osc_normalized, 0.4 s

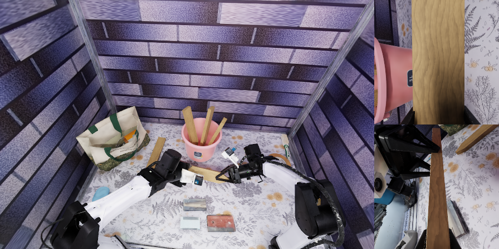R 274 -94 160, -6 95 -31, 68 -19 -71, 18. L 302 38 165, 50 -56 -66, -69 19 -69, 48. Camera -115 51 885, 70 -1 -71, -1 -100 1

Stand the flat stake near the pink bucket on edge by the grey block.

[0.006, 0.004, 0.006, 0.012, -0.009, 0.001, 1.00, -0.067, 0.055, 0.014, 0.017, 0.053, 0.011, -0.62]
